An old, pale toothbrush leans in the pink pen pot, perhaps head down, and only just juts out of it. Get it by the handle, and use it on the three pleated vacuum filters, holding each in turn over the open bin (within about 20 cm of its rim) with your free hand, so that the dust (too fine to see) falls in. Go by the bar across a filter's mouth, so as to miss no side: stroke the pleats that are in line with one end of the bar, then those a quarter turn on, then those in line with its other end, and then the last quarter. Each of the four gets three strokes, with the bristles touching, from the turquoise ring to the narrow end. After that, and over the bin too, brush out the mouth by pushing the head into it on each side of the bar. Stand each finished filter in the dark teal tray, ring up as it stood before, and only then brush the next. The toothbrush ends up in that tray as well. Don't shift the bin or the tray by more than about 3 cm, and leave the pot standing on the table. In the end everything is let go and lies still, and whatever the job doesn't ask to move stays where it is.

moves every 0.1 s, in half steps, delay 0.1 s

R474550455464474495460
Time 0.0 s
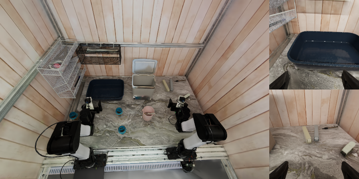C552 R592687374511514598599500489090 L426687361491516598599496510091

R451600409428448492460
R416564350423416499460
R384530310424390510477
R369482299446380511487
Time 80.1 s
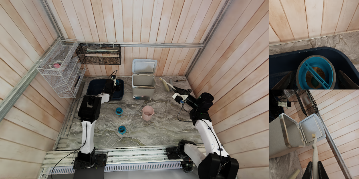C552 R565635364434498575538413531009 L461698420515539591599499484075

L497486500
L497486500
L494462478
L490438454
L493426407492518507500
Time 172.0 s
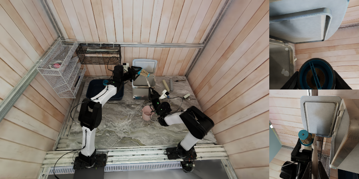C552 R531656379470476592490597522009 L514638401582502557513402485056

R472466504478494574492 L516434482593490516490
R476452495485494562492 L515452487574490512490
R491468498493498535492 L505468496539492505490
R502478501500502513492 L495482504512494501490
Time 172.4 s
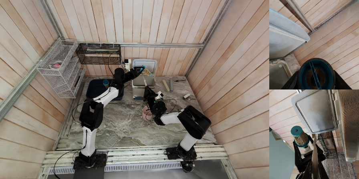C552 R525654379473476593460591512009 L516632399582486555521417448056

R508482503 L494494508
R508482503 L494496508497496498490
R508482503 L497496508497496498490
R508482503 L497496508496496499490
R508482503 L497496508497496498490
R508482503 L497496508497496498490
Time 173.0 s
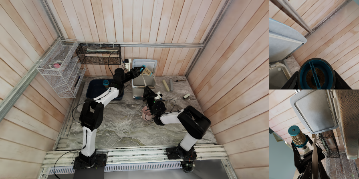C552 R524654379474476594456589511009 L517631398582483554521421443056

R505482504 L497496508
R503484502 L496496505
R503488500 L498496503
R503492500 L499496502
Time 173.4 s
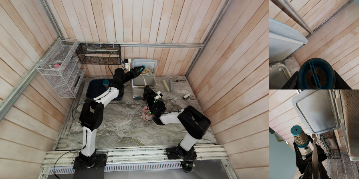C552 R524652379475475594455589512009 L516631399581483556522420444056

R503494500 L499496502
R501494498 L500494500
L500494500
L501496498
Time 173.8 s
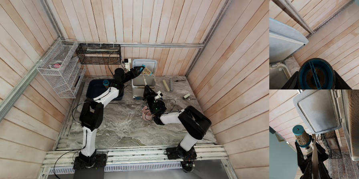C552 R524651379475474593455588513009 L516630399581483556522420444056

hold
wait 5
R508484496505502509492 L511512496504498511490
R517466491511504519492 L523526493510498520490
R517476498509504512492 L499514502510498513490
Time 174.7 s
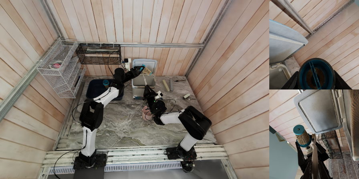C552 R524651379476474593454588513009 L516630399581483556522420444056

R514492505502504504492 L475494509508500503490
R511496506503502500492 L451488518502498497490
R508498506501500498492 L435482523502498494490
R508500506501500498492 L436484524502496494490
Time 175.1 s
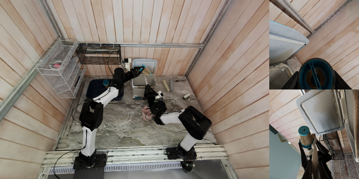C552 R525650379477473593454587514009 L515631399581484556525423442056

R506498505501502498492 L446488521502496494490
R500506503499502494492 L463486515497496490490
R494514501495502491492 L474484511494496488490
R488516499495500491492 L508488496493500490490
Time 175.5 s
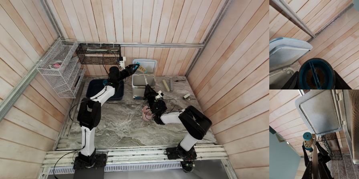C552 R526651380477474594456589514009 L507629403579482558524421443056

R485518496493498492492 L537490485496502492490
R490502493498498499492 L553500477498502499490
R493488490502500507492 L566510473499504504490
R500476487507500513492 L561518473503504512490
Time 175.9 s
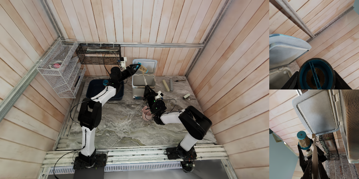C552 R525653380476476594458590512009 L511629402579481558521419446056

R503468487511498519492 L547526481507502518490
R509464489513498520492 L520524493509500517490
R512468494511498519492 L503518500511500516490
R512486501505500509492 L481504508508498509490
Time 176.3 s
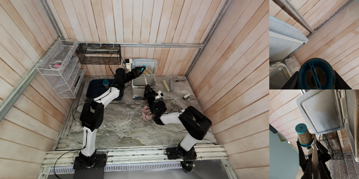C552 R525650379477472593454588515009 L518631398581485556523421444056

R512498507500502503492 L466494512506498502490
R508500506500502500492 L448488518502498497490
R510502507500502497492 L432484526502496494490
R508500506 L435484526502496494490
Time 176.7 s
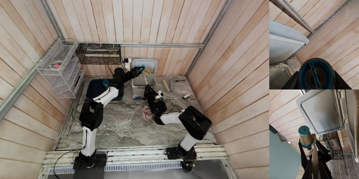C552 R525650379477473593454588514009 L515631400582484556525423442056

R506500505 L447486520502496494490
R500504503498500496492 L465486513497496490490
R496514502496500492492 L477484510494496488490
R488518499495500491492 L507488498494498488490
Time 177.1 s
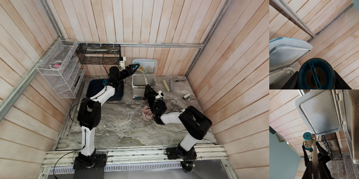C552 R526651380477474594455588514009 L507629403579482558524422443056

R484518495495498491492 L535490484496502492490
R490504493498498499492 L553500477498502499490
R493492490502500507492 L566512473499504504490
R499480489507500513492 L561520473503504512490
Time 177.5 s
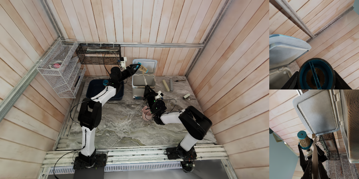C552 R525652380476476594458590512009 L509629402578481559521419446056

R503470487511498519492 L547528481507502518490
R509468492511498519492 L520526493508500519490
R512472494509498517492 L503522500509500517490
R510490503503500510492 L481506508508498509490
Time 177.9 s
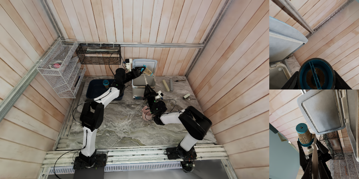C552 R525649378477472593454587515009 L518631398581484556524421443056

R510500507500502503492 L466494512504500501490
R508502506500502500492 L448488518502498497490
R508504509500502497492 L432484526502496494490
R508502506 L435486526500494493490
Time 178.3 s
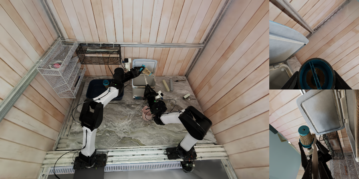C552 R525650379477472593454587515009 L516631399582484555525423441056

R508500506 L446488521499494494490
R500508503498500496492 L465488513497496490490
R495516504496500492492 L474486511494496488490
R493516502495500491492 L486486505494498488490
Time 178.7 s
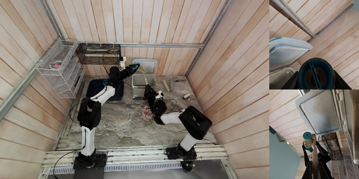C552 R526651380477474594455588514009 L507629403579482558524421443056

R493516502496500489492 L496484499496500489490
R501522473500502490492 L501490496499502494490
R508528443504502488492 L502494497
R513562444498494440492 L503508500522478530490
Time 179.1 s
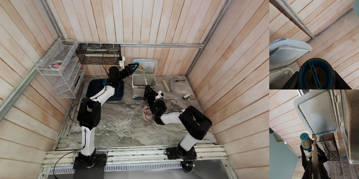C552 R526653379476476594460591513009 L506629403578481559521418446056

R513586460492486396492 L505524504542454560490
R518564486493474368492 L507536500558440592490
R516554499491466354492 L510536487562438613490
R516548499491456357492 L506510479565444623490
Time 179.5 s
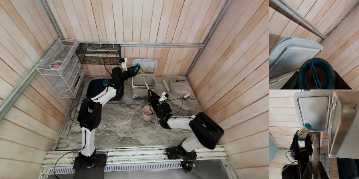C552 R531657373465489593500599512009 L509635405571490570550437441056

R512546494490448361492 L499492479562450626490
R519544489490440371492 L493496480555458628490
R521540483491434377492 L493500480549464631490
R525536481491422390492 L496518482539472636490
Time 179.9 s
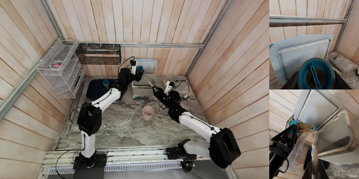C552 R537652376453510588551584518009 L513637402557504582581487443056

R526534479492412398492 L501534483531478640490
R527520478499402413492 L499528482528486640490
R528510474500392427492 L499532482523490641490
R534482473512386451492 L501546486517494642490
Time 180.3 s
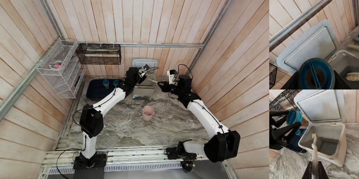C552 R547644381438538569578544545009 L516637399540519590571555457056

R537452475524382475492 L503556487512496643490
R546434495542394502492 L510550487506498620490
R550424513555406524492 L511536489504500599490
R551446532550436531492 L506514495504502551490
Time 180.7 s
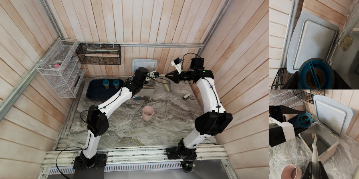C552 R558630389420542543553515583009 L519639397524530592527589464056

R545462547542462530492 L500496500503500512490
R490480520523484520492 L495496504
R442478503513498510492 L499496502
R412486470501500506492 L499496502
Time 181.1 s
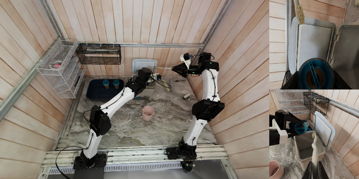C552 R566624397412528538538496592009 L520639396522531593515593465056

R408474452501500506492 L499496502
R448484460495500506492 L499496502
R483510479485500506492 L499496502
R500526500482500504492 L499496502
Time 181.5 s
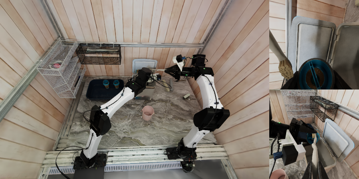C552 R552620388410525536535493593009 L520639396522531593515593465056

R504536505479500504492 L499496502
R502536507479500504492 L499496502
R501534508482500504492 L499496502
R501534508482500504492 L499496502
